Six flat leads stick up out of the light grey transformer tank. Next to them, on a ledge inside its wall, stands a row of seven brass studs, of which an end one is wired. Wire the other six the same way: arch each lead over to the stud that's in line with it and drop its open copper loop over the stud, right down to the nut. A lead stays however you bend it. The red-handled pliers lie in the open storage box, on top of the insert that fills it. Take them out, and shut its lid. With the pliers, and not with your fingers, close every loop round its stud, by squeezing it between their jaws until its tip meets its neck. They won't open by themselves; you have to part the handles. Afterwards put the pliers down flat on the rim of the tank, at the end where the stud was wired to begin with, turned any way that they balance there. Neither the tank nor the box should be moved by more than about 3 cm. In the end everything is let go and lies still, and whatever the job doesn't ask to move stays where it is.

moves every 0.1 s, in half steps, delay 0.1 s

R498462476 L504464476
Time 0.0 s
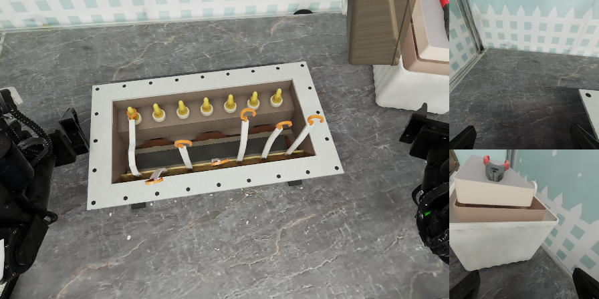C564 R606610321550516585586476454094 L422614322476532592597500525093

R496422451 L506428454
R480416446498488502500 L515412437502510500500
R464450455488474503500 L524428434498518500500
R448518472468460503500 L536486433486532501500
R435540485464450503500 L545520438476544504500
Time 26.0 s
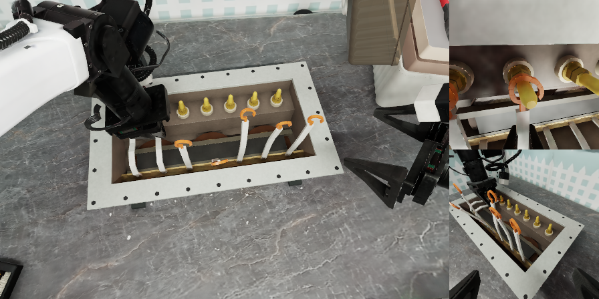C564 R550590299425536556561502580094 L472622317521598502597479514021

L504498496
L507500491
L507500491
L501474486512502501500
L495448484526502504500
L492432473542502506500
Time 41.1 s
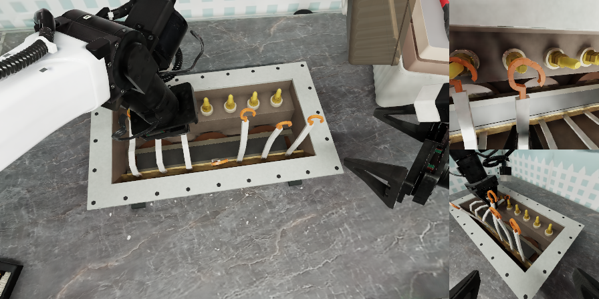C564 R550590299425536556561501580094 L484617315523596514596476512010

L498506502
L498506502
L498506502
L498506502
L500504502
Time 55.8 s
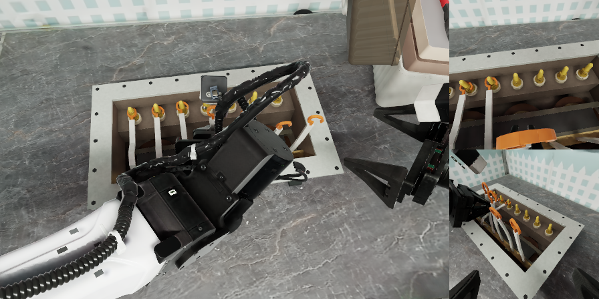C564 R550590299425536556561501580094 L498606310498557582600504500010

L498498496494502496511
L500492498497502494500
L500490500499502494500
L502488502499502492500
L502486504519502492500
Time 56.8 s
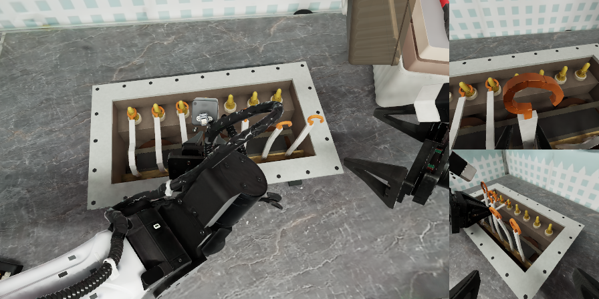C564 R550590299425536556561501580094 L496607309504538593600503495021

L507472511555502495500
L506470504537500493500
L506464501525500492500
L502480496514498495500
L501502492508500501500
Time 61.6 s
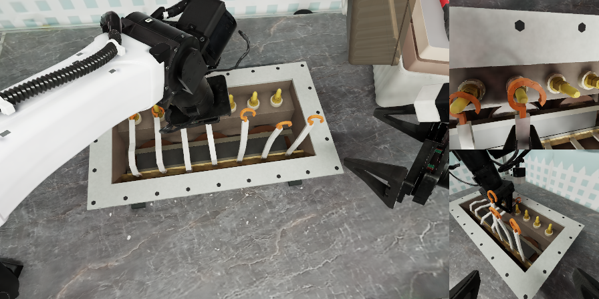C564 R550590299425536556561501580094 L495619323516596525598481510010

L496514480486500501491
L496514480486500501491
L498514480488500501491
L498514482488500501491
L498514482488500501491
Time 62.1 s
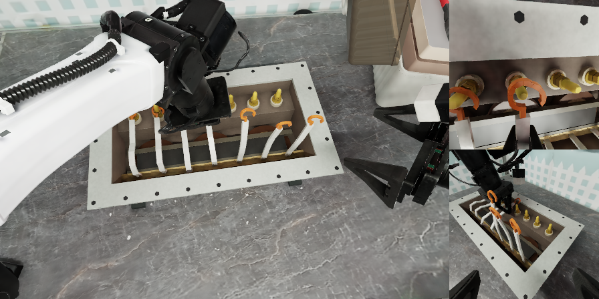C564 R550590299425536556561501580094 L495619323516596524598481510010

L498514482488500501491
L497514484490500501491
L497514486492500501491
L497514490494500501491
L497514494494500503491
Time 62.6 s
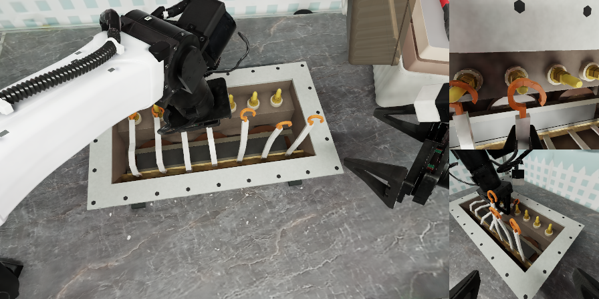C564 R550590299425536556561501580094 L496619321517596520597480510010

L496512496
L496508498
L496502498
L496498500
L496498502
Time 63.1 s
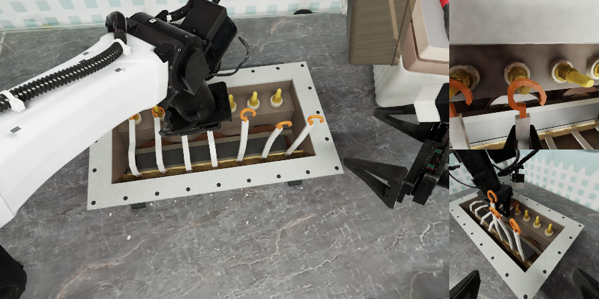C564 R550590299425536556561501580094 L496621320517597517598481511010

L496496502
L496496504
L496496504
L496496504
L496496504
L496496504
L496496504
L496496504
L496498504
L496498504
L498498506498500500491
L499500506492500499491
L499502508486500497491
L501502508482500497491
L502504504482500495491
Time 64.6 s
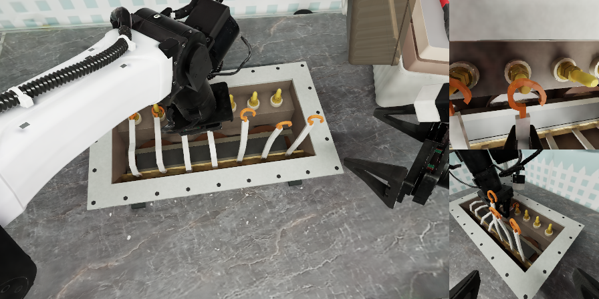C564 R550590299425536556561501580094 L496621320515598512598483512010

L502506500483500493491
L502508498485500493491
L502510496483500493491
L501514492483502493491
L501516490481502492491
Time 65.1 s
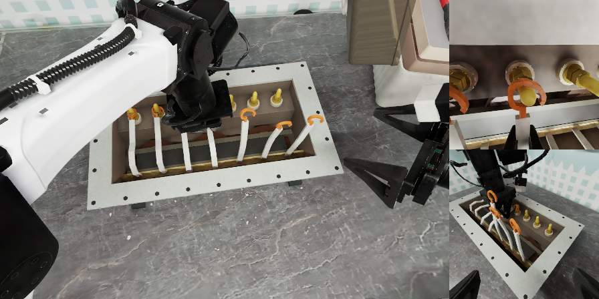C564 R550590299425536556561501580094 L496622320516599505598484514010

L502512494487502493491
L502508498490502495491
L502506498492502495491
L502506498492502495491
L502506498492502495491
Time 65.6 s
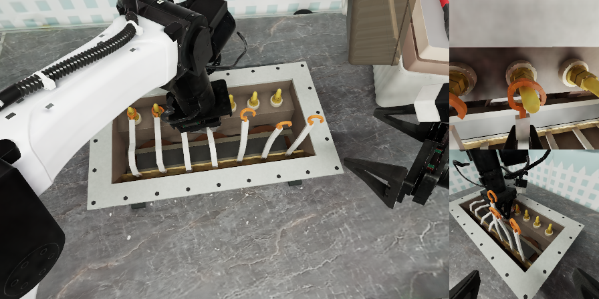C564 R550590299425536556561501580094 L496623319516599503597483515010

L502506498492502495491
L502506498492502495491
L502506498495502494491
L502504498494502496491
L502504500
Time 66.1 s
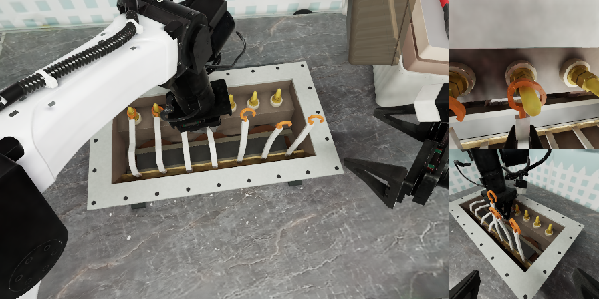C564 R550590299425536556561501580094 L496623319518598501597482515010

hold
hold
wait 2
L515496513506502495491
L526492526513502489491
L526492526513502489491
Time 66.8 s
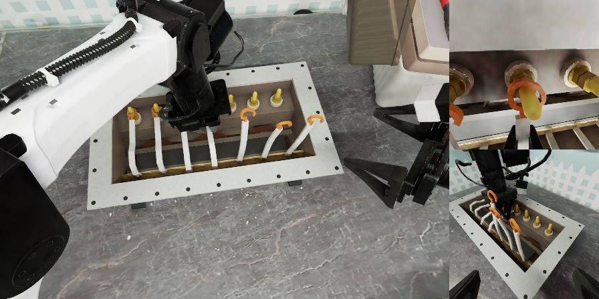C564 R550590299425536556561501580094 L496623319518598500597482514010

L524492526513502489491
L524492524511500489523
L522492524511500491523
L522492524513500491518
L524488524513500489500
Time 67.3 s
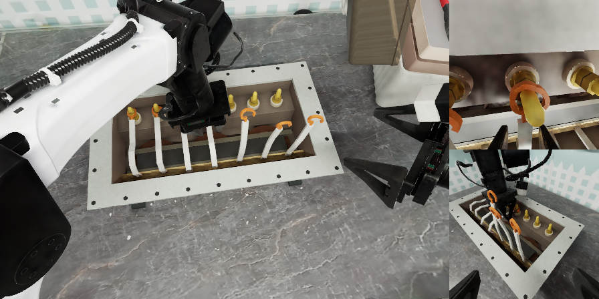C564 R550590299425536556561501580094 L496624319518598498597482514031

L524484524515500489500
L520484520513500491500
L511470511506498495500
L502456500500498500500
L494442496494498503500
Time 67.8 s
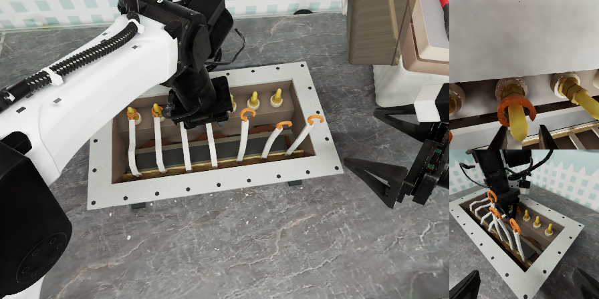C564 R550590299425536556561501580094 L498622322521598503597479513031

L489440491492498505500
L469468487493498513492
L453492486497498518492
L439510487500498522485
L434508492506498521489
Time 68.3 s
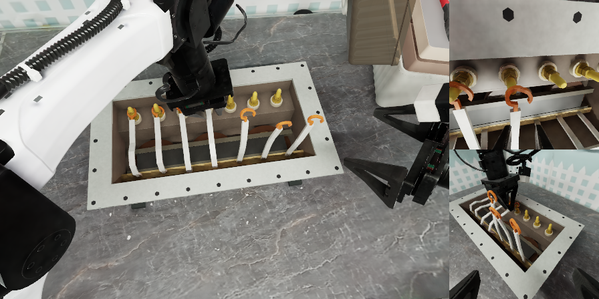C564 R550590299425536556561501580094 L495616322517599502598483513019

L440490501513498517494
L448478502513498515500
L440478501510498519492
L436480501510496521492
L428482496508496525500
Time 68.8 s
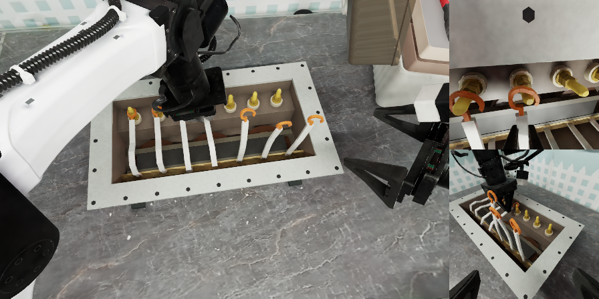C564 R550590299425536556561501580094 L494618323518598507598481511010

L422484497508496527500
L416484497508494529500
L412486499509494531504
L412488499507494533500
L412488499505494535500
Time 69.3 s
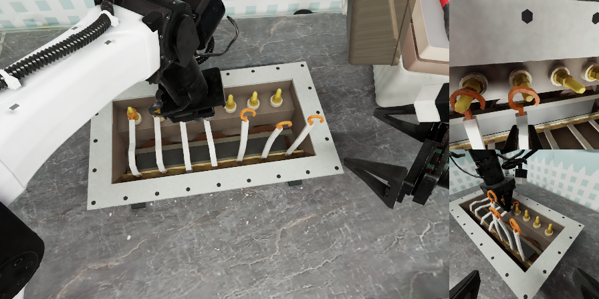C564 R550590299425536556561501580094 L494617323520597511597479510010

L412490499503494534500
L412490499503494534500
L412490499503494534500
L412490499503494534500
L412490497503494534500
L412490497503494534500
L412490497503494534500
L430492496502496528500
L450494496498498524500
L468496497497500518500
L486500497495502514500
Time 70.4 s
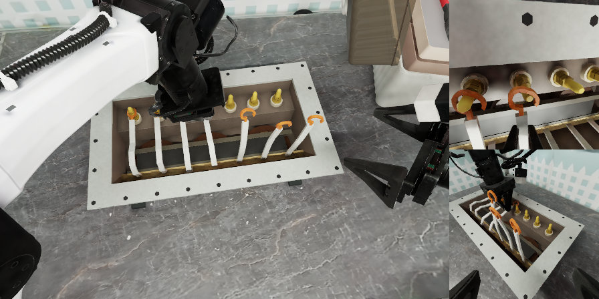C564 R550590299425536556561501580094 L494617323520597511597479510010

L502506498495502508500
L514510497494504503500
L518510498496504502500
L514510499
L512508499
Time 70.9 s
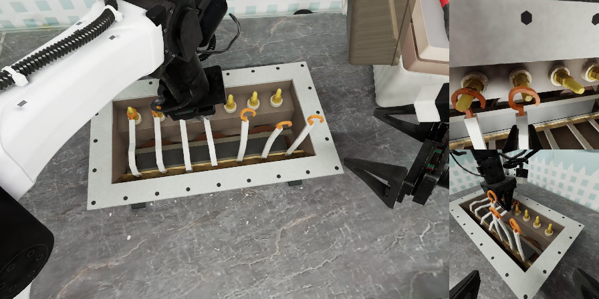C564 R550590299425536556561501580094 L494617323518598508598481511010

L510510497494502501500
L510512495488502501500
L511516491484502501500
L509516487482502498500
L507518485480502496500
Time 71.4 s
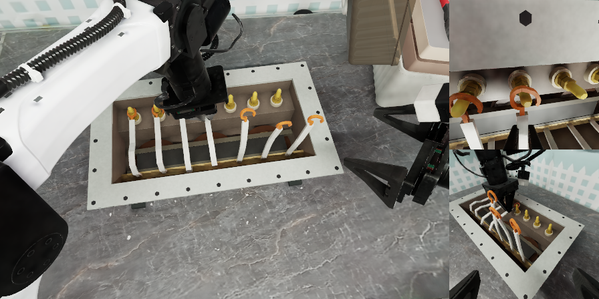C564 R550590299425536556561501580094 L495618323516599504598483511009

L510518481476504496500
L512520477474504496500
L512522475472502496500
L508516479480502496500
L501510484486500497500
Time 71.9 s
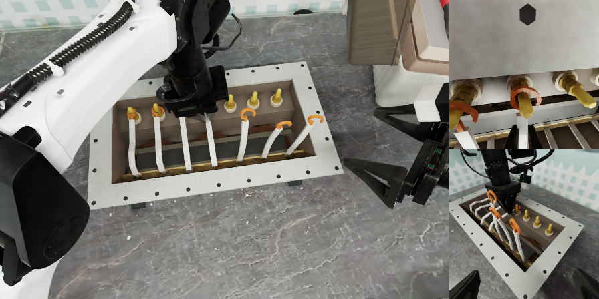C564 R550590299425536556561501580094 L495620323517598496598483512009

L499504490492500499500
L499504490494500499500
L501504490494500499500
L501504490494500499500
L499504490492500499500
L499504490492500499500
L499504490492500499500
L501502492494500499500
L501502492
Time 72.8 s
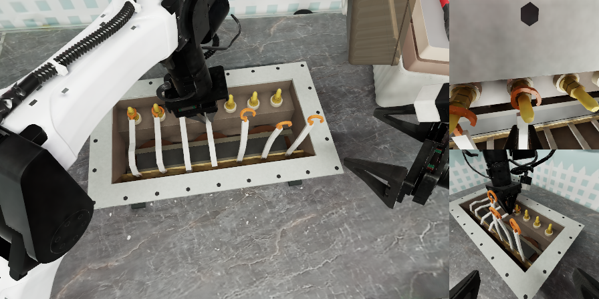C564 R550590299425536556561501580094 L495620323517598495598483512009

L501502492
L501502492
L501504494
L501504494
L499504494
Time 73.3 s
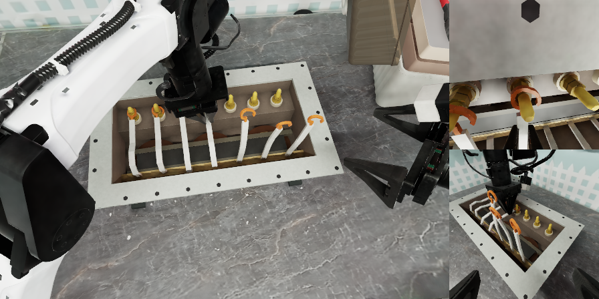C564 R550590299425536556561501580094 L495620323518598494598483513009

L501504494
L500502496
L500504496
L498502496
L498504496
L498502496
L498502496
L498502496
L498504498
L498504498
L498502498
L498502498
L498502498
L498498502
L497492508
L497492508498500500529
L499492508500500500529
L497490510504500500518
L500482522512500499500
L502478528514500497500
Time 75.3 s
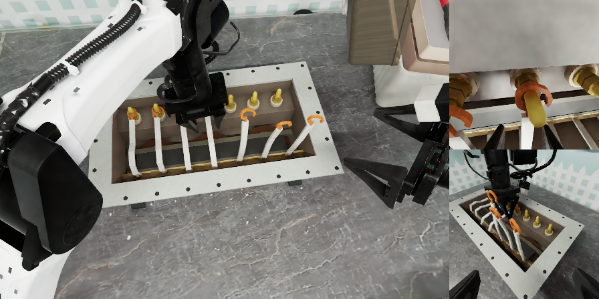C564 R550590299425536556561501580094 L495622319517598486598485514037

L501478530516500497500
L501480530522500498500
L500486524524500500500
L495462518532500503500
L493422517542502502500
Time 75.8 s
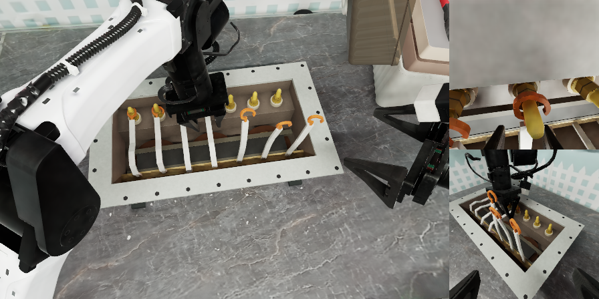C564 R550590299425536556561501580094 L494624320516598489598486513037

L492390521552500500500
L494376522554500501500
L497404518548500502500
L497436516538498503500
L475478512527496510494
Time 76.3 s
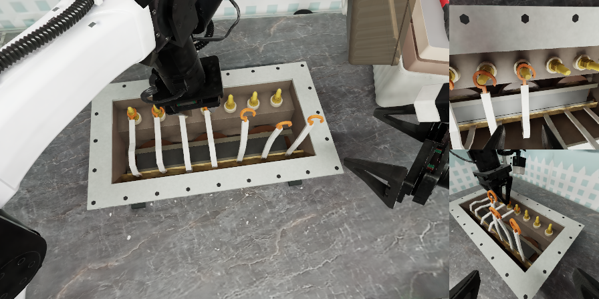C564 R550590299425536556561501580094 L492608321515598512598484508037

L459496515523492514494
L465492515521492512500
L468488517523492510489
L468484521523492508489
L466486519521492508494
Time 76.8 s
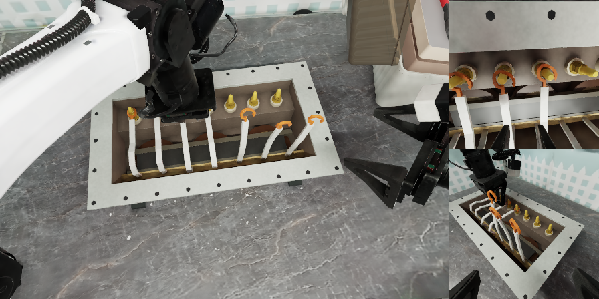C564 R550590299425536556561501580094 L487613320506599516599492509022

L468484521519492508500
L476486522518494503485
L484486519518496502485
L489486517516496499493
L493486517516496499500
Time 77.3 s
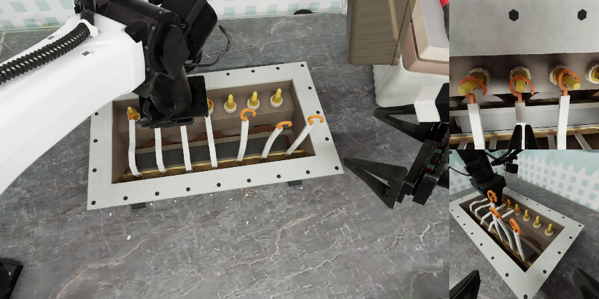C564 R550590299425536556561501580094 L483617320502598517599496510003

L495486518516496499500
L493484517516496499500
L493480515516496499500
L495474516514498499500
L495472514514498499500
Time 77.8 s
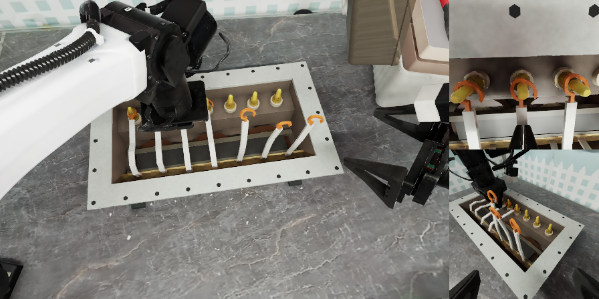C564 R550590299425536556561501580094 L483619320502598518599496510003

L493470513514498499500
L493470513514496499500
L495472512512496499500
L497482510508498499500
L498496506
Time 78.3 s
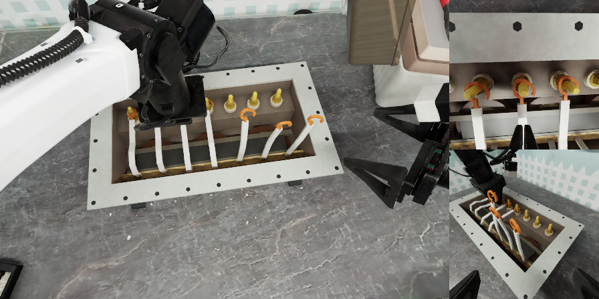C564 R550590299425536556561501580094 L483615322503597524599495511003

L498504502
L498506500
L498506498
L500506498
L500504498
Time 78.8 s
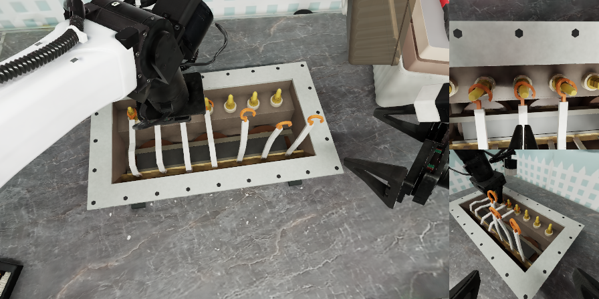C564 R550590299425536556561501580094 L482615322502597524599495511003

hold
hold
L512494479518500503506
L523484460536500507506
L533470445551498508508
L552448452566500506505
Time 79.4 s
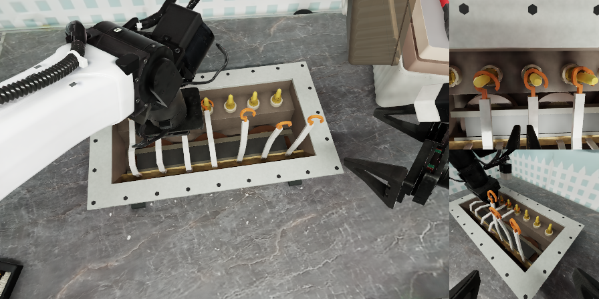C564 R550590299425536556561501580094 L482617314497595531600499510009

L551440468574498502508
L542446473574492504505
L538450473574490504508
L537448471574490504505
L537444469574490504508
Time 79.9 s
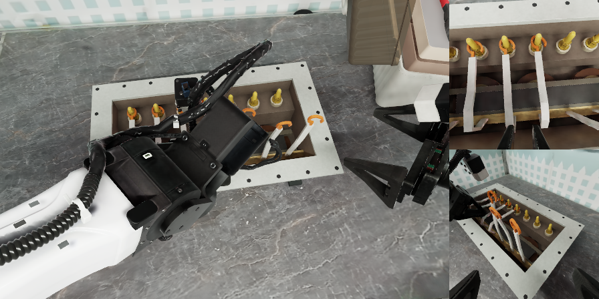C564 R550590299425536556561501580094 L492611301495575566600502505021

L537440469576490502505
L541444485576488502500
L547450496576488502500
L557458517574488502500
L564476527572490506500
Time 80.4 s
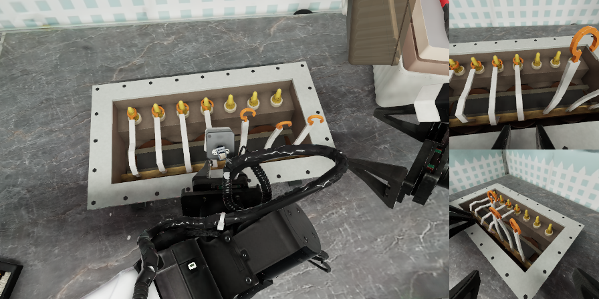C564 R550590299425536556561501580094 L502605296493541591600503506025

L557482535564492507500
L551476536556494505500
L533466539540494497500
L519464540527496494500
L504470545514496495500
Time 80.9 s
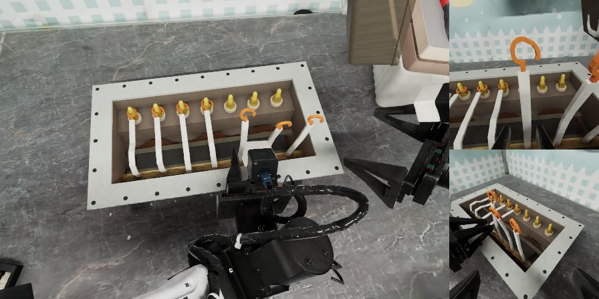C564 R550590299425536556561501580094 L510606303490514599599506510025

L500482548508498497500
L509494533
L517502517
L519504508502506502500
L520504506500506502500
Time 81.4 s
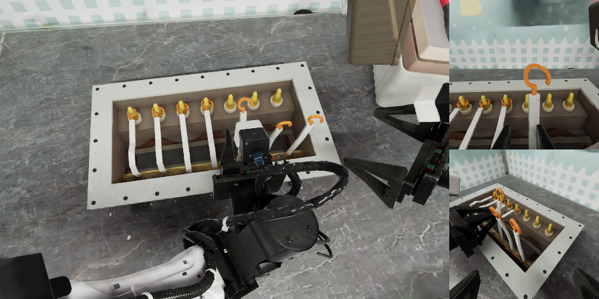C564 R550590299425536556561501580094 L507603308486510599599504513025

L520506506500506502500
L520506506500506502500
L516506503
L510504503
L506500501
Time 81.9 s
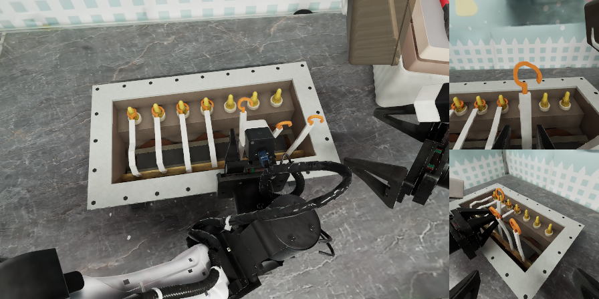C564 R550590299425536556561501580094 L509604309488510599599505511025

L504498500
hold
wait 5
L498500506498500500500
L495502514496500502500
L494504520494498501500
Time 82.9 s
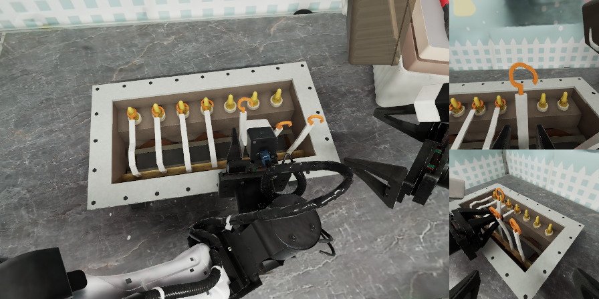C564 R550590299425536556561501580094 L510604309489510599599505510025

L490504525492498503500
L493506517494498503500
L493506509
L496504502496500502494
L496502502498500500494
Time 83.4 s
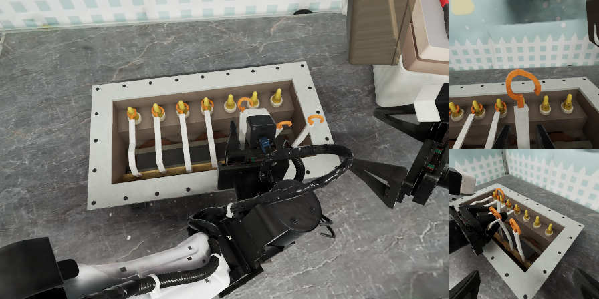C564 R550590299425536556561501580094 L509604312488513598599507511024

L496502502
L496500502
L496500502
L496500502
L496498500498500498479
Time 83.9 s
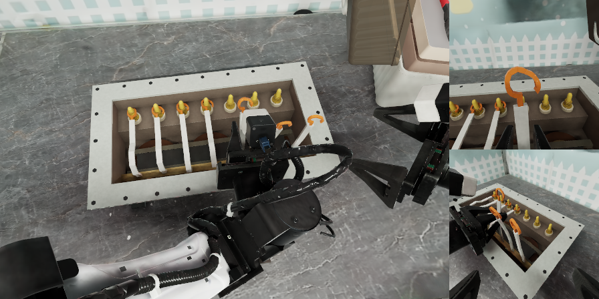C564 R550590299425536556561501580094 L509605312488513598599507511020

L498498500500500500479
L494496499500498502490
L496496500500498502491
L496496500500498502491
L496496500
L496496500
L496512504482506500491
L495528508464514499491
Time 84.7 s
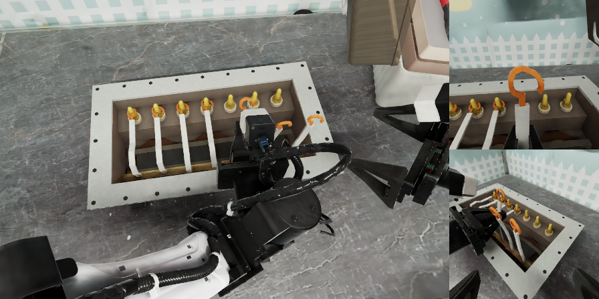C564 R550590299425536556561501580094 L509605313489515598599506510010

L493544509448518498491
L493558507440520495491
L494562503437520491491
L494566499435520489491
L497568494435516490491
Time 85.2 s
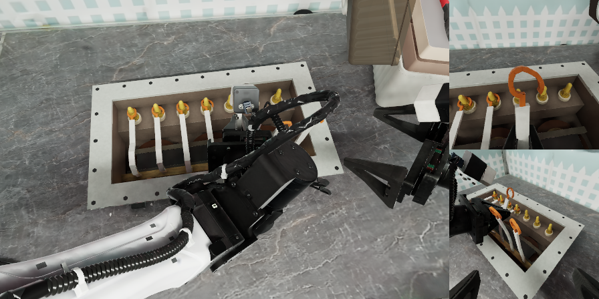C564 R550590299425536556561501580094 L508608317501542591600499500010

L499568488432512492491
L499570484432508494491
L498570480432506496491
L500570480434502496491
L498572478434500496491
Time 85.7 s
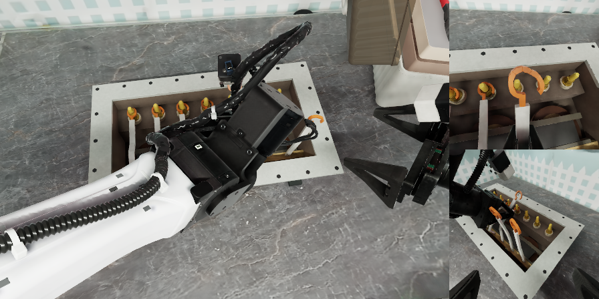C564 R550590299425536556561501580094 L507611320508569572600491498010

L498572478436498497491
L498572478436498497491
L498572476434498496491
L500572472434498494491
L501572466432498494491
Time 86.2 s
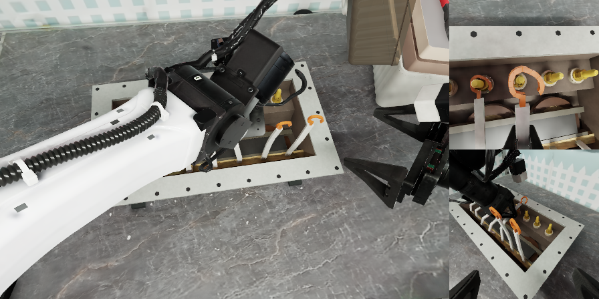C564 R550590299425536556561501580094 L506615322510587548599486505010

L501570462432498494491
L504564458446500497491
L504556456460500501491
L506534472480500500491
L508518495492498497491
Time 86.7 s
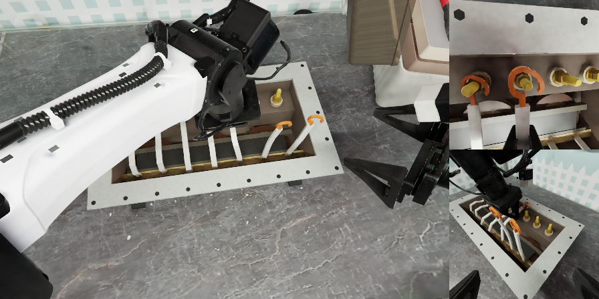C564 R550590299425536556561501580094 L506618323514594531598483509010

L508518495494498499491
L509520493494498499491
L511520493492498499491
L509520493492500499491
L511520493494500499491
L510522495494500499491
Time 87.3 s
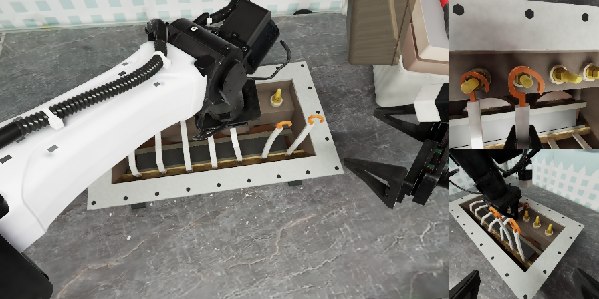C564 R550590299425536556561501580094 L506617322514594530598483510010

L508520495494500499491
L508520495
L508520495
L506518497
L504518496
